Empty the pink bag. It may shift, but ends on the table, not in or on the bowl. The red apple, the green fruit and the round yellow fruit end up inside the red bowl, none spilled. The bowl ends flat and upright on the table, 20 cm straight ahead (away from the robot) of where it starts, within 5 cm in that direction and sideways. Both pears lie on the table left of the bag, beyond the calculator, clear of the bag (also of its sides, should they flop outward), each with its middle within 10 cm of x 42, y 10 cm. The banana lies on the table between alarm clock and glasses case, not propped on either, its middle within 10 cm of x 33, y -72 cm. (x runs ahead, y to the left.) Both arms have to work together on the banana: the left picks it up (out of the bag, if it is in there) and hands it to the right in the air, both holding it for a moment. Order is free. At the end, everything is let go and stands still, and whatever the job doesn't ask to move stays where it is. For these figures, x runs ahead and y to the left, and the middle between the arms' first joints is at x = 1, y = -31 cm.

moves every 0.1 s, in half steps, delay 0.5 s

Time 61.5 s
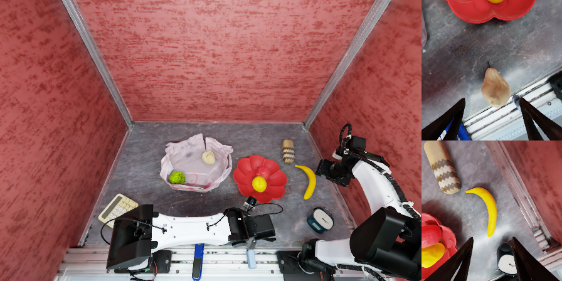C551 R628665338514595529588501453059 L534680290519594529587498450089

L506540501
L503538500
L503540500
L503542500
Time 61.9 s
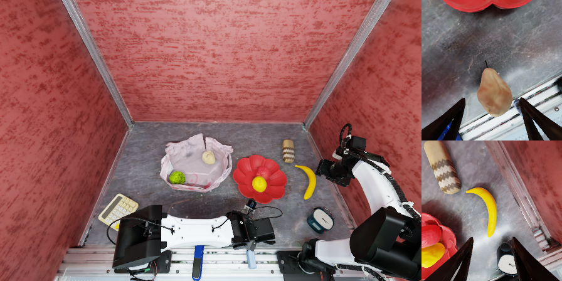C551 R628665338514595529588501453059 L535685290518594529587499450089

L502536499499500506495
L500530500499500506495
L500524500501500504490
L500524500499500506490
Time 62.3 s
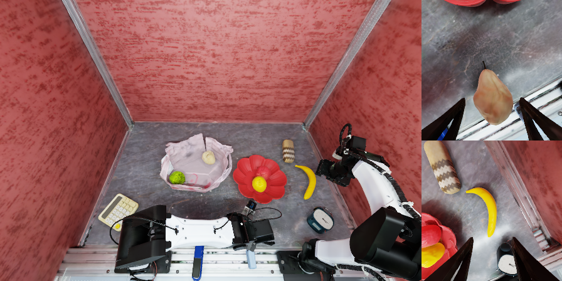C551 R628665338514595529588501453059 L535688290519594529587498451089

L497524500499500506490
L498524501499500506490
L498520501498500504490
L498512501500500503490
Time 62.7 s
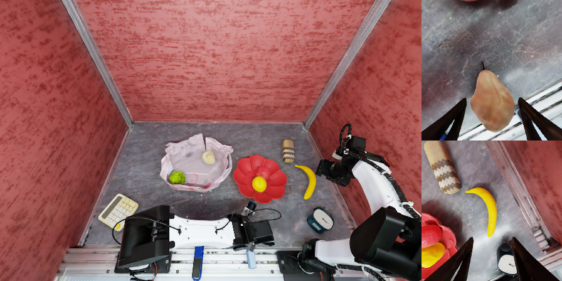C551 R628665338514595529588501453059 L536690290519594529587498451083

L497506500500500503490
L497506500498500501490
L497504500498500501490
L497504500498500501495
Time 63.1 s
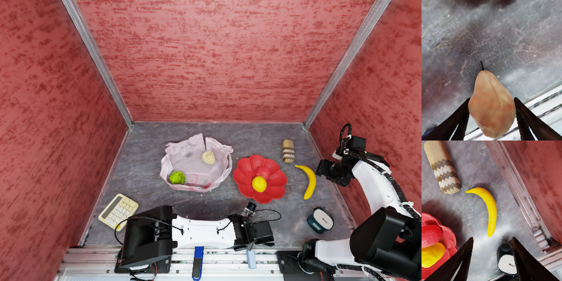C551 R628665338514595529588501453059 L536691290518594529587499451070

L497502500498500501495
L497502500498500501495
L499502498498500501505
hold
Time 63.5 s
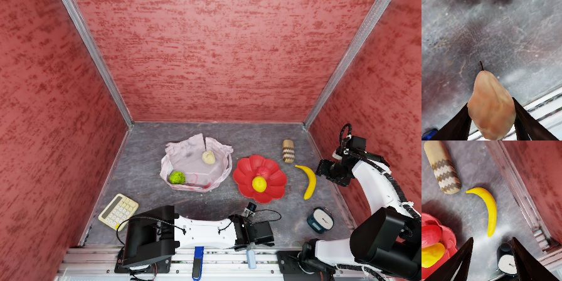C551 R628665338514595529588501453059 L536692290517594529587499451060

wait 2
L499482498
L499464498
L502434499
L503406498
L508390501
L506384501501500492500
L503396500501500492500
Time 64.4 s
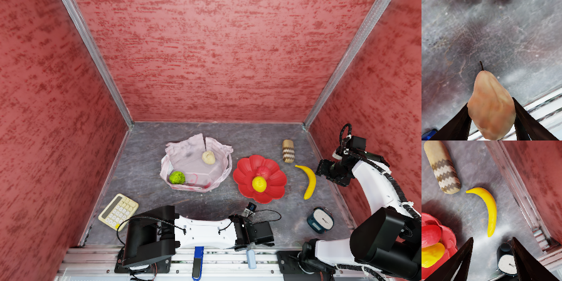C551 R628665338514595529588501453059 L536693290517594529587499451060

L499410498502500493500
L497432500502500493500
L498446501502500493500
L501454502503500490500
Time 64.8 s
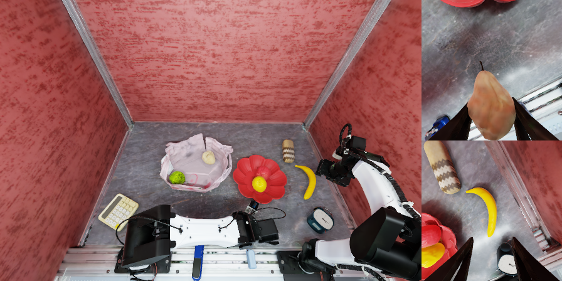C551 R628665338514595529588501453059 L536685290514595528587502450060

L508454504503500488500
L512452503502500486500
L512452503502500486500
L512458503503500488500
